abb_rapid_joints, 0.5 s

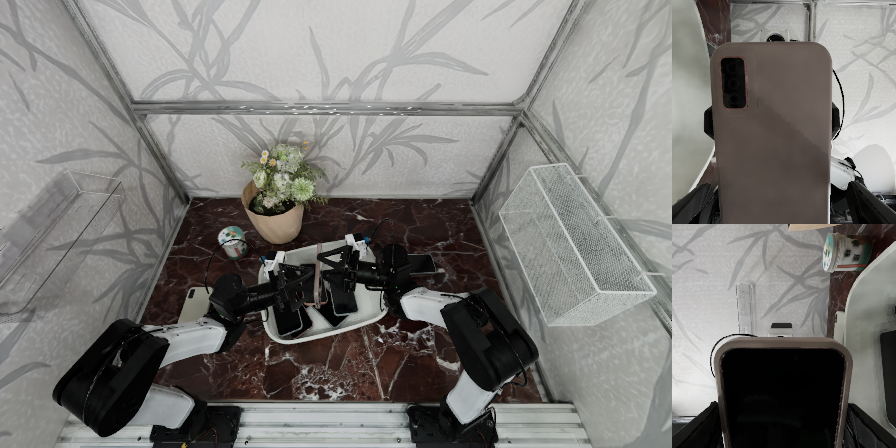R joints 27 101 43 55 -53 89, 321 5 197, 19 98 -3, -2 -2 -100, 77. L joints -25 87 25 65 46 -93, 275 37 201, 31 -95 3, 1 3 100, 87. Camera -60 -28 847, 62 0 -78, 0 -100 0
T_ROB_R: MoveAbsJ [26.6,100.5,42.9,55.1,-52.9,88.9], vmax, fine, tool0;
T_ROB_R: g_MoveTo 77.2;
T_ROB_L: MoveAbsJ [-25.4,87.1,24.7,65.0,46.4,-93.0], vmax, fine, tool0;
T_ROB_L: g_MoveTo 87.3;

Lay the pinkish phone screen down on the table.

T_ROB_R: g_MoveTo 56.0;
T_ROB_L: MoveAbsJ [-28.3,88.9,26.7,63.8,43.2,-92.6], vmax, fine, tool0;
T_ROB_L: g_MoveTo 88.2;
